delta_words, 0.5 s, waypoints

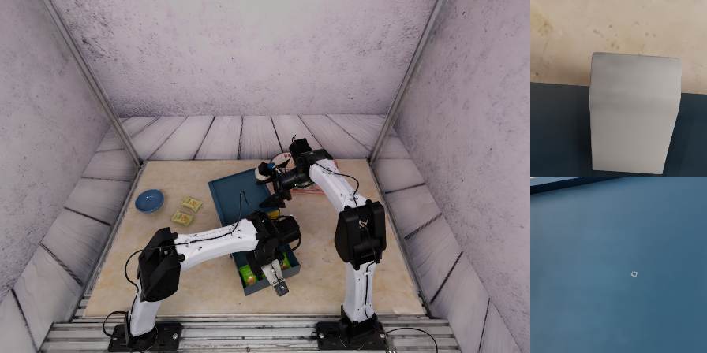R -18 658 501, -85 52 -9, -13 -4 99, 86. L -7 795 302, 2 100 -3, -89 0 -46, 40. Camera 892, -1 75 66, 100 1 0

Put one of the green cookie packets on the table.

R right 7 down 29 tipnear 4 cw 1 tipright 4 L left 51 up 102 away 10 tipaway 7 ccw 4 tipright 13 close 3
